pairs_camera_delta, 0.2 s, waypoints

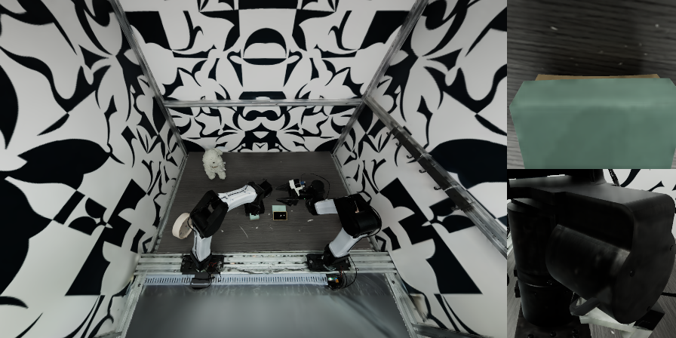R 127 128 803, -100 0 -1, -1 -78 63, 63. L 2 252 892, -2 64 77, 99 -11 12, 50. Camera 893, 1 -62 -78

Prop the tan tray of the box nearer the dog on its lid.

R: rotation rx=+0.0 ry=-0.1 rz=-0.1 grip=-1 | L: position x=+2 y=-12 z=-12 rotation rx=+1.4 ry=+0.8 rz=-0.6 grip=-1
